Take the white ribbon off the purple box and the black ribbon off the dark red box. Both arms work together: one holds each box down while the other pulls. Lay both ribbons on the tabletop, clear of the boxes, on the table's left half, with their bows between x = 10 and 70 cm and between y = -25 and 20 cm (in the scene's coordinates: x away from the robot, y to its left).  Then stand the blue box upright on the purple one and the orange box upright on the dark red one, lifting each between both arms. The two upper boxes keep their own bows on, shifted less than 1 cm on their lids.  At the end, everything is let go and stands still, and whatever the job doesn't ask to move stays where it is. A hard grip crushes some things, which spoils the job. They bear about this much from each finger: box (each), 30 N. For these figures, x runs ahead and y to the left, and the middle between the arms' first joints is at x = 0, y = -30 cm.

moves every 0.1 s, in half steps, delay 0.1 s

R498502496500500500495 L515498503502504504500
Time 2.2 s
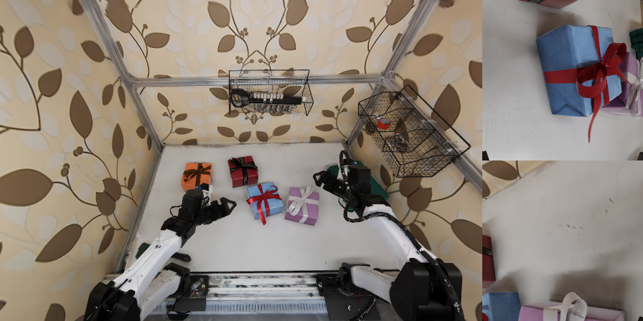C551 R586680371478562575587548486094 L485688344564558550568427497093

R497502490500500500495 L528496505504506505500
R491504481500500497491 L555488512509512511495
R489502475500498497491 L574472523515516513495
R486498475501498498491 L575460533521514512491
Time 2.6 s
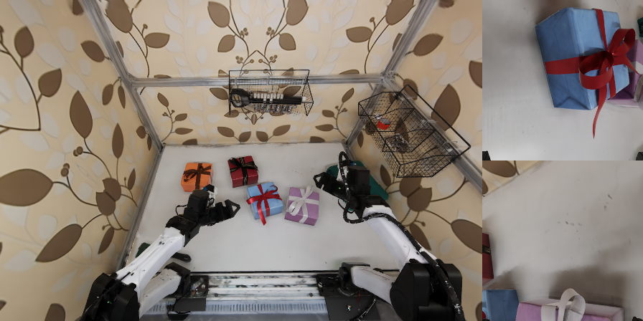C551 R585681370478563574587547486085 L490690342564562545572430495090

R486502471501500498491 L575458539524514512491
R485506465500500497491 L577462537524514515491
R483508461498500496491 L582466536523518516491
R483506458499500494491 L587464537526518516491
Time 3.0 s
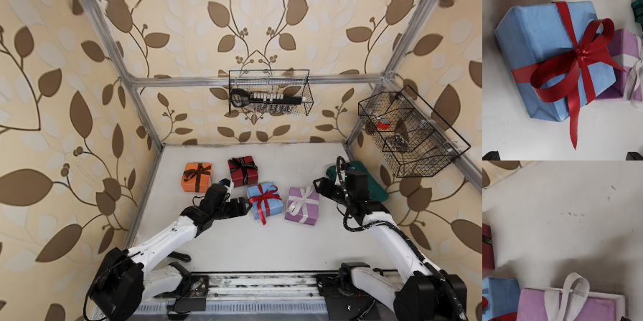C551 R583681365478563574588546487071 L503687345564565542575436484077

R482510456499500494491 L585466536524518517491
R485514452498502496491 L586468531524520517491
R485514452498502496491 L587470530523520519491
R486512454496504495491 L584476527522520521491
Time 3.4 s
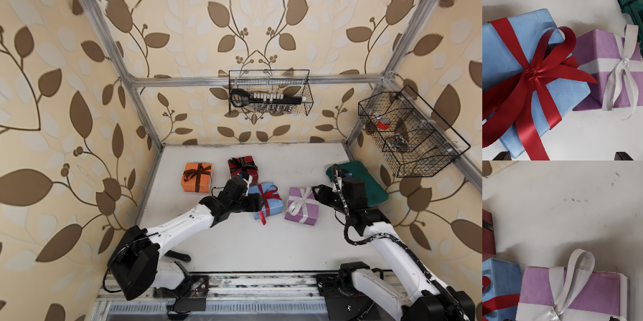C551 R579682358479563574589543489058 L518684349563565541577444469063

R486512454496504495491 L583480525519520521491
R490512456496504495491 L581482523518520523491
R491516457496504495491 L580484522517522524492
R493516461496504495491 L579486520517522524500
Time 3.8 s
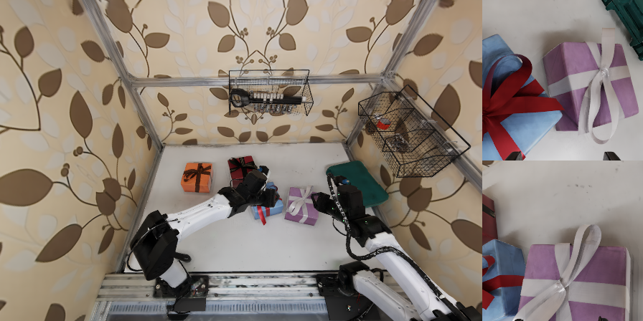C551 R575683351479564574591541490044 L533680353562567540578454457049

R498514472496506495491 L552494513513516519500
R501510478498506496491 L543498508512514518500
R503510482498506496491 L537502509509512519500
R503508482498504496491 L545498512510512517500
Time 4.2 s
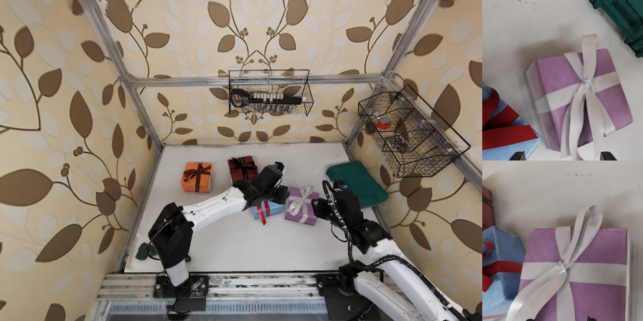C551 R574685347480565573591539490030 L543678355560570539577463448047

R502506484498504499491 L542496510510512514500
R502506487498504499491 L531500505508512513500
R501506488498504499491 L524502505506508512500
R501506491498504499492 L521502505506508512500
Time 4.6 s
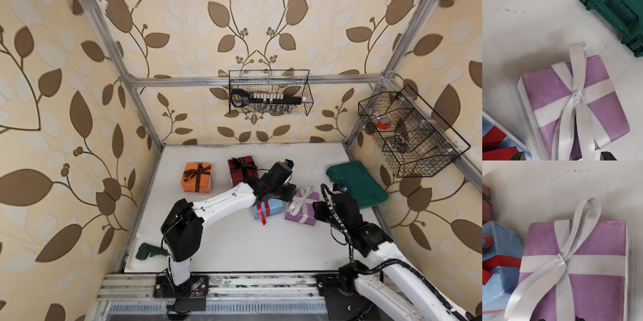C551 R573685345481565573592539489017 L549677357559571538575468442047

R501504491498502499493 L520502502506508509500
R501504491498502499495 L522502503506508509500
R501504491500502497495 L522502503506506509500
R501504491500502497495 L524502505504506508500
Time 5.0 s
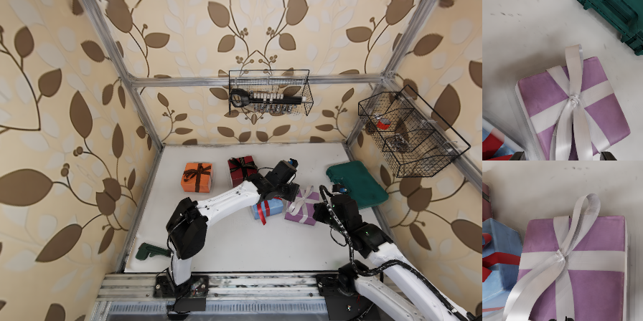C551 R573686344482566573592538489003 L552677357558572538575472440047

R503504492 L516502502505504506500
R503504495 L509504501504504505500
R503504495 L504504501504502505500
R502502497500502500506 L506504502
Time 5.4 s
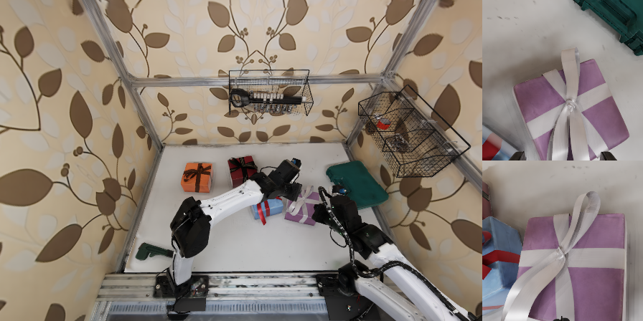C551 R573686344482566573592537489000 L553677358557573538574473439047

R502502497 L506502502
L506502502
L507502500
L504502501
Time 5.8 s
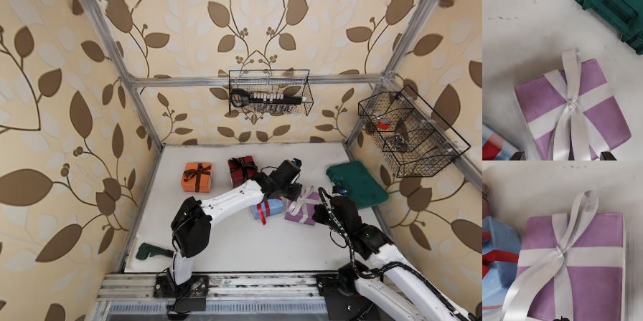C551 R573686343483566573592537488000 L554677358556573538574475438047

hold
hold
hold
hold
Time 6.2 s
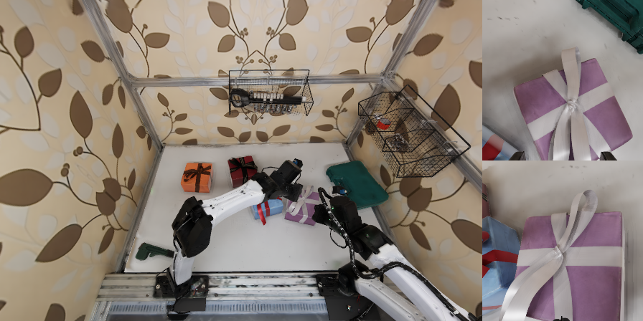C551 R573686343483566573592537488000 L554677358556573538574476438047

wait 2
R504508498500504500500 L512514504495502504500
R509514494500510500500 L524528505493504510500
R515526493500518500500 L541550507488506516500
R519530494502524501500 L546568501484508523500
R521530498502526501500 L544572497481508523500
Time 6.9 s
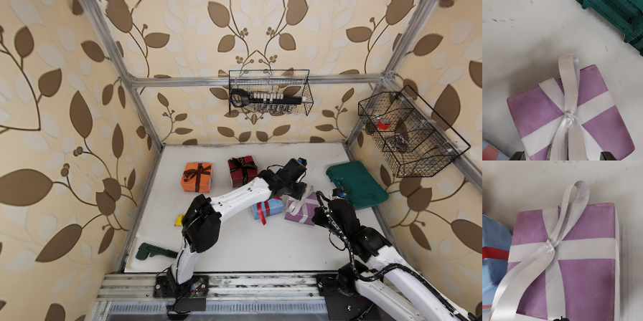C551 R574690341486567573592536484000 L559680361554576536574477437047

R519530508506524502500 L532578493481508523500
R514528518508520503500 L520574492483506520500
R508520520508514503500 L511562491486504517500
R502516521508510503500 L504556488489504512500
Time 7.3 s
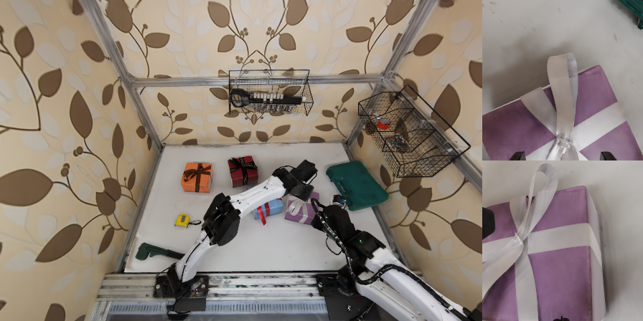C551 R577697340494568573590535474000 L567691362547583530575481437046

R500512524509506504500 L501548488493504507500
R499514522509504504500 L500542490495502504500
R499506519509504504500 L500538490
R498502516508502503500 L500542490
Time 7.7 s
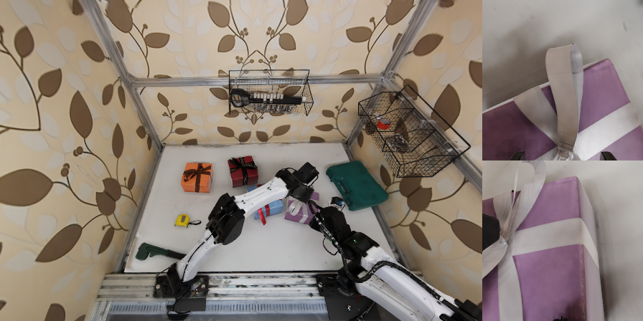C551 R577702341495568574589536473000 L567696362544585528575482437046

R500506510505502503500 L501540491
R503512507 L500540493
R505514503 L500536493
R504518501 L500534493
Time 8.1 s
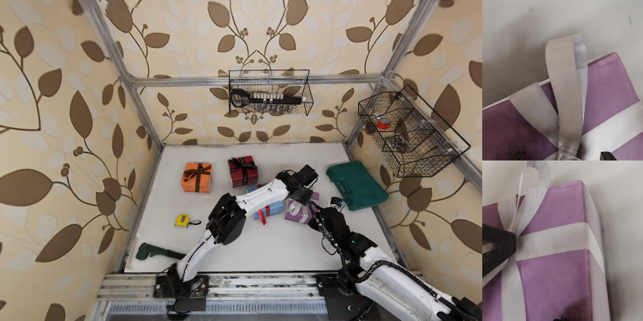C551 R576702343494565576589538474000 L567700362544585528575482436046

R507522497 L500534493
R505522496 L500530493
R506522495 L499532492
R507520493493502495500 L497530490494502501495
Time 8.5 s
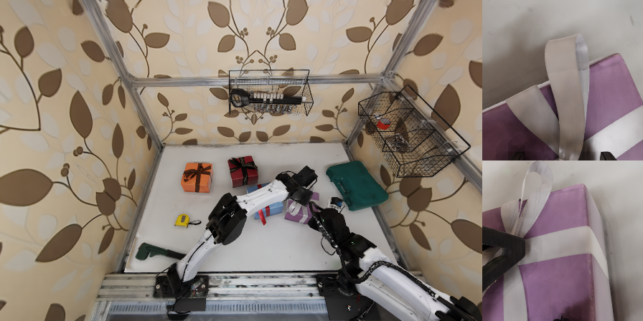C551 R576702343494563578588540475000 L568701362544585528575482436046

R509522491492500497500 L495530489493502503495
R509520491492502497500 L494530488493502503491
R509522491492502497500 L492528487493502503491
R507520490492500497500 L491528489492502504491
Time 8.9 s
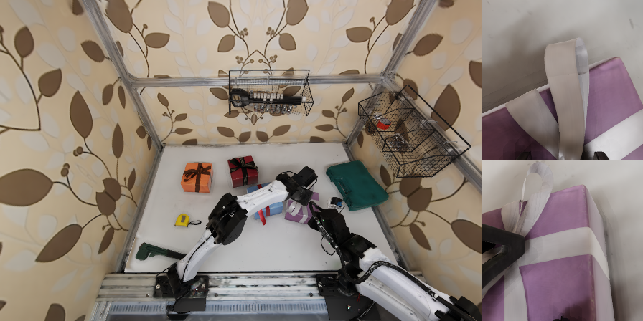C551 R576702344494562578588540475000 L568701363545584529575482436037

R507520490492500497500 L489528487492502504491
R507520490491500496500 L490524486492502504491
R507520490491500496500 L489524485492502504491
R507520490491500496500 L486524485493502507491
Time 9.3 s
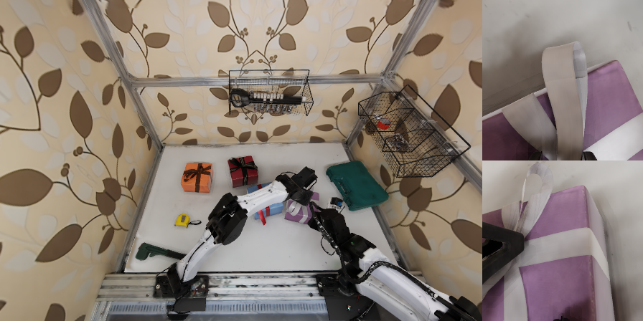C551 R576702344494562578588541475000 L569702363547583529574481436023

R507520490491500496500 L483524486493500510491
R507520490491500496500 L481524489492500511491
R507520490491500496500 L481524489492500511495
R507520490491500496500 L482524487492500511495
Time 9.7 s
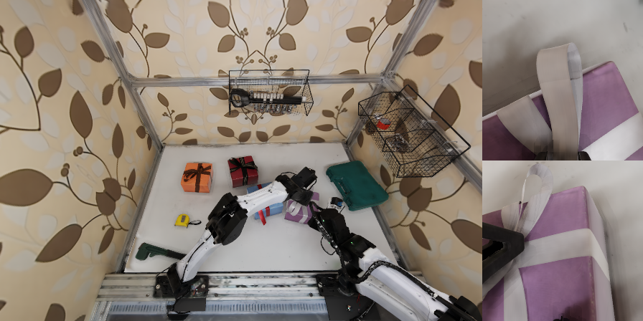C551 R576702344494562578588541475000 L569702363548583529574480435018

R505520489491500496500 L481524489492498511495
R505520489491500496500 L481524489492498511506
R506520487491500496500 L481524489492498511500
R506520487491500496500 L481524489492498511500
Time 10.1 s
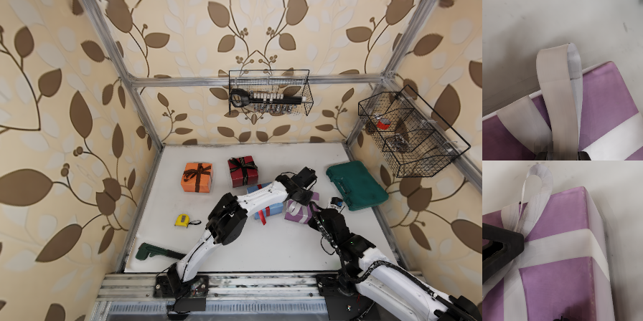C551 R576702344494562578588541475000 L570702363548583529573480435018

R505520489491500496500 L482524487492498511500
R505520489491500496500 L481524489492498511500
R506520487491500496500 L481524489492498511500
R506520487491500496500 L481524489492498511500
R506520487491500496500 L482514487492498511500
R506520487491500496500 L481506489492498511500
R506520487491500496500 L481482489493498510500
R506520487491500496500 L484460488493500510500
R506520487491500496500 L489432492498500503500
R506520487490500493500 L493404495501500496500
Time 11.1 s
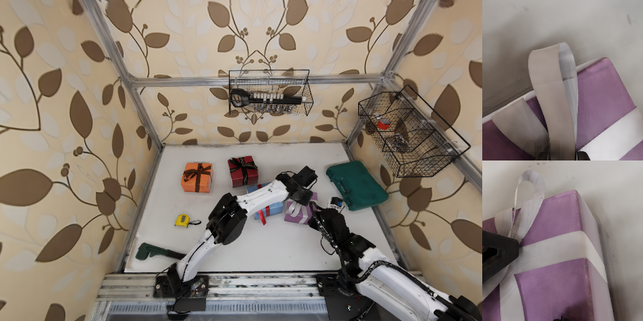C551 R576702344493562578588541475000 L568701362545585527574481436018

R508520489490500493500 L495410497503500492500
R506520487491500496500 L500392500510498485500
R506518487492500494500 L499376502515498479500
R505518489492500494500 L501372506516498477500
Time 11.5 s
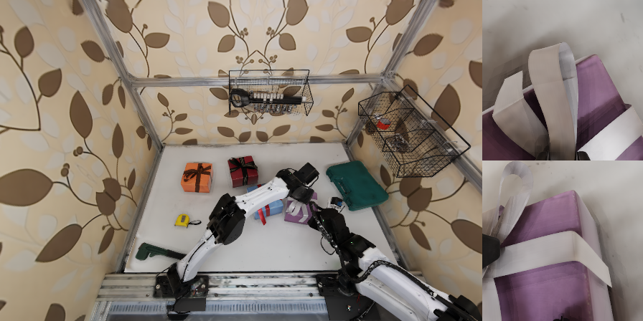C551 R576702344494562578588541475000 L567696361544586525574481436017

R505518489492500494500 L491366499517500476500
R507516490492500494500 L480376493517502480500
R508518489492500494500 L457398482514506488500
R505518489492500494500 L441408476512510494500
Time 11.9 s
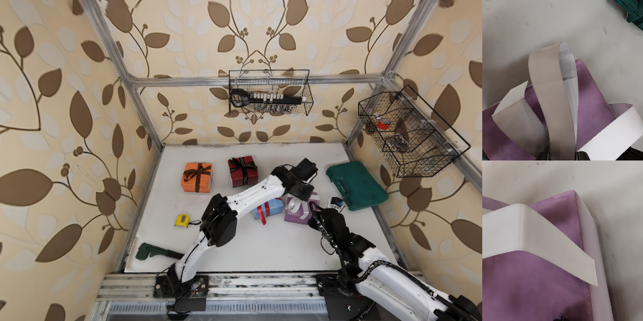C551 R576702344494562578588541475000 L565685359548583528573480434017

R505516489492500497500 L435418474511510498500
R505516489493500495500 L432422471511512498500
R504514491492500494500 L425428471510512503500
R504512491492500494500 L416436470508512506500
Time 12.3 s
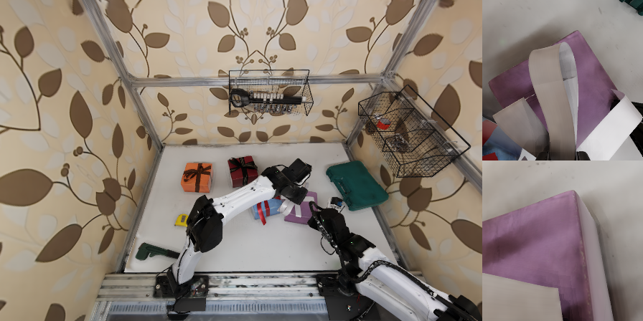C551 R576702344494562578588541475000 L555680352548584526569483430017

R506512492492500494500 L434440483509508501500
R505506493493500495500 L429446482506508502500
R503502495493500495500 L423452480506510502500
R502496497493500495500 L410456475504510505500
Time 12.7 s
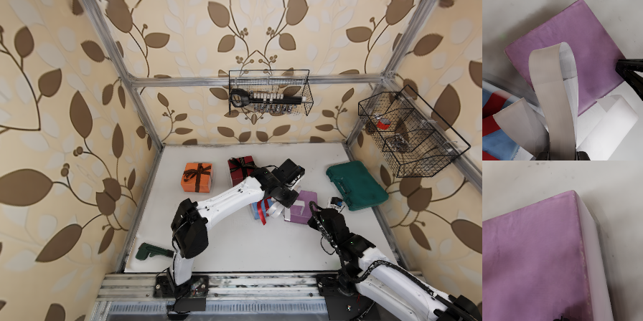C551 R576702344494562578588541475000 L545677347545586523565486426017

R502496497493500495500 L429454482506508502500
R502484497493500495500 L431454483506510499500
R501472498495500497500 L425460481504512498500
R500460500 L409468477502512501500
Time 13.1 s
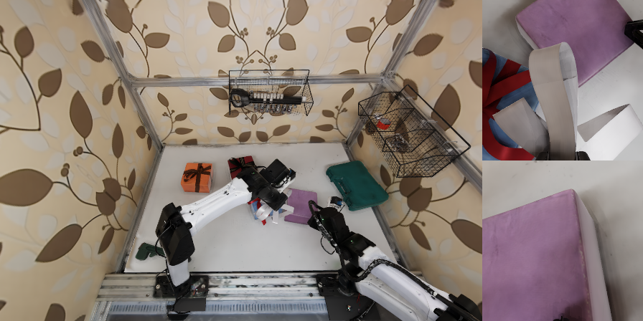C551 R576702344495564577588539473000 L534675343542588520562488422017

R499462502 L427466485503510500500
R498446503 L432466486504512498500
R495428504508500503500 L426476487504514498500
R495414504509500504500 L408484484500516500500
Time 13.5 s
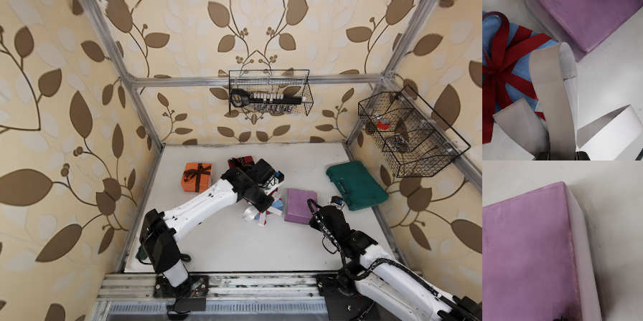C551 R577701341497570572590534471000 L522674341541590517558488420017

R490418510513500506500 L431478490503512500500
R490424510516500509500 L436480496503514495500
R489432509514500508500 L434492503502516494500
R490430507517500507500 L417502507499516494500
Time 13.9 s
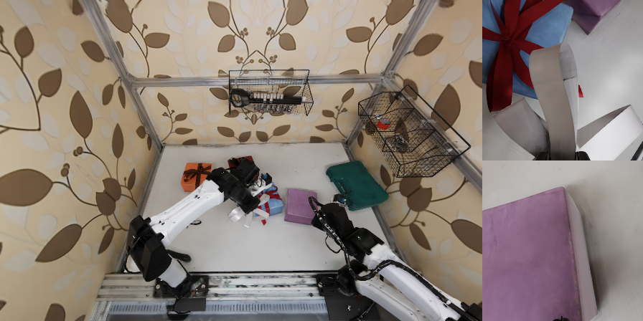C551 R578697340498572570590532470000 L510676340540591512554488417017

R487428515519500508500 L437494506503514495500
R489434519520502509500 L445494505506516492500
R489442522519502508500 L443498508504518491500
R487442522520500509500 L428504515503518490500
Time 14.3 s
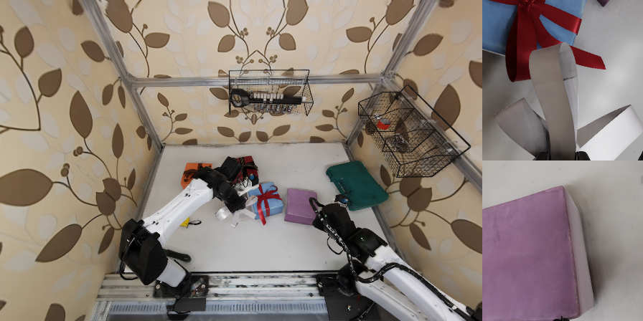C551 R578695338498572569590531470000 L499680342540591508550485415017

R485440524520500509500 L445498515504514491500
R485440524522500511500 L452504515505518489500
R487448522519500508500 L454512519504520488500
R491466516513500506500 L445522529504518488500
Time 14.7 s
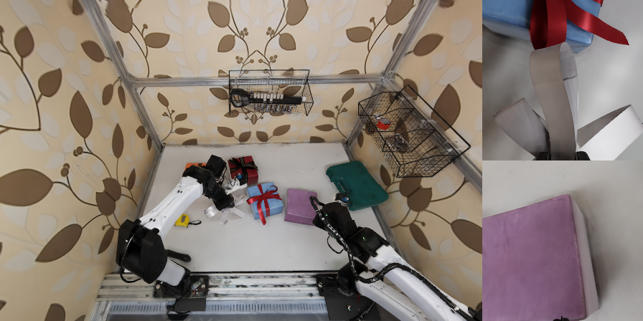C551 R578691339497570572590534471000 L488684346543590506546484413017

R495480511509500504500 L457518526503514490500
R497490508505500503500 L464524526503516490500
R498496503 L464524533505518486500
L454534544505516486500
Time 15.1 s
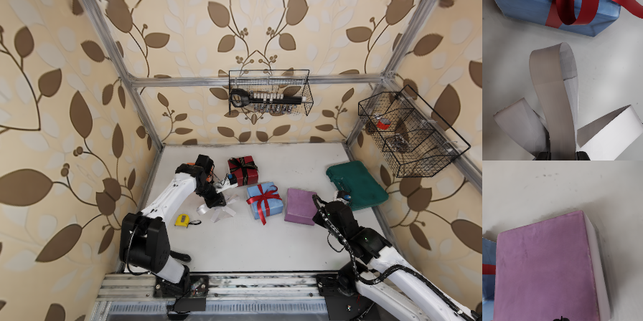C551 R577688341495565576589538473000 L480689350545589502541481411017

L466524535505512489500
L476530527505512489500
L483538524508512489500
L481552523505510489500
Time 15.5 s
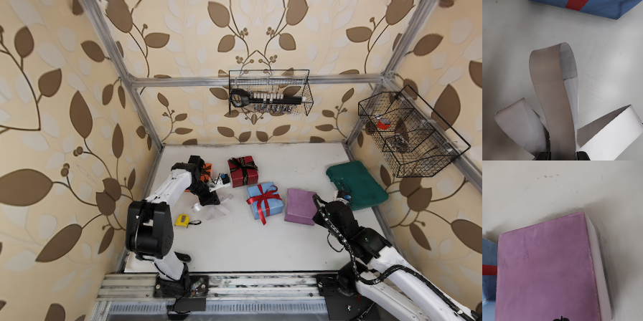C551 R577687341495565576589538473000 L473697355548588500536480409017

L484560518504506491500
L494552515506504492500
L502540514509502491500
L502530514507502493500
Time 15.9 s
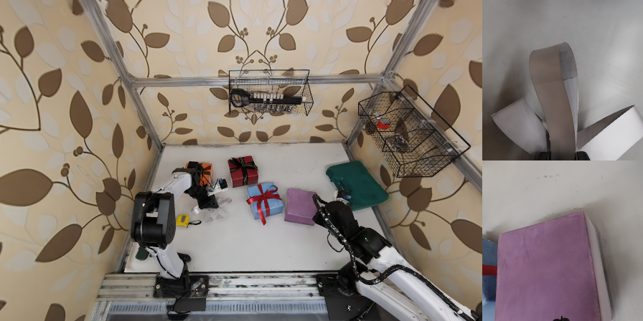C551 R577687341495565576589538473000 L471708357550587497533479408017

L502524514507500493500
L501516513506500495500
L500510510505498493500
L500508510503498495500
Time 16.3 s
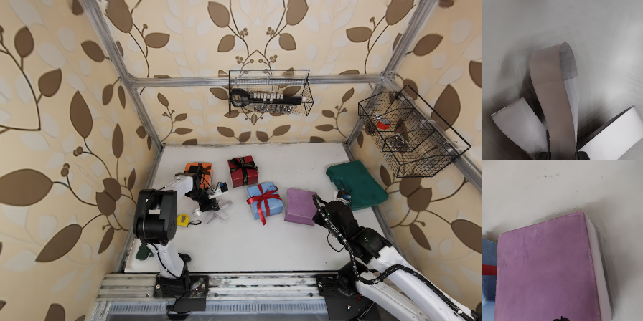C551 R577687341495565576589538473000 L471714357550587498532480407017

L500508510502498494500
L500510507502498494500
L499510504
L500506503
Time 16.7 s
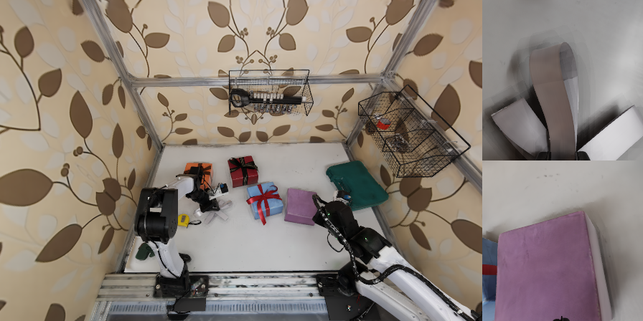C551 R576688341495565576589538473000 L471717358550586499532481407017

L501500506501498496528
L501494506501498496528
L501492506499498494516
L500490503
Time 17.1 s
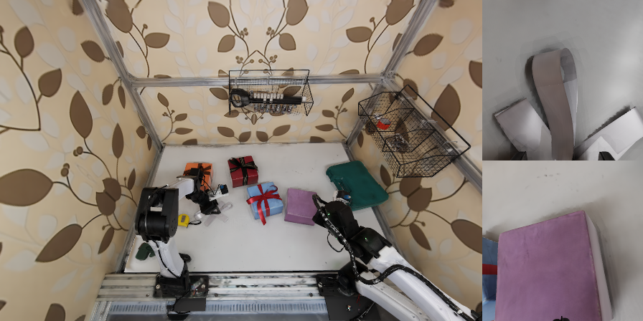C551 R576688341495565575589538473000 L471718358550586500532481407045

L500490503
L499490504
L500492503
L500492503
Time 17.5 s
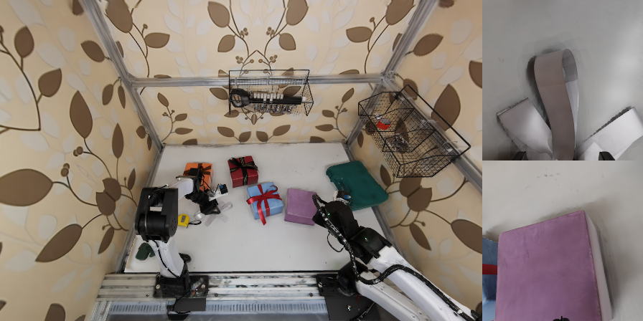C551 R576688341495565575589538473000 L471718358552586500532480407045

L502494504
L499494504
L499496504
L499500502
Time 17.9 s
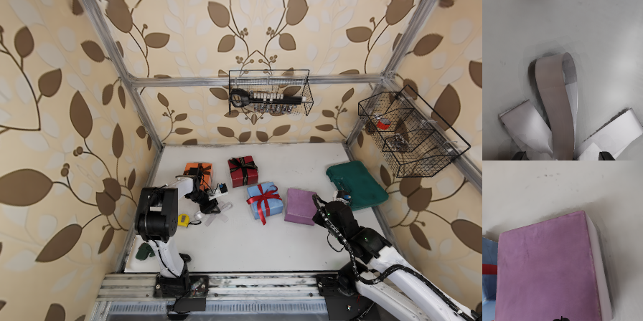C551 R576688341495565575589538473000 L471717358553585500532480407045

hold
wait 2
R489496495501498496500 L500492500
R478490489501494491500 L500484500
R456480479506488482500 L500464500502500501507
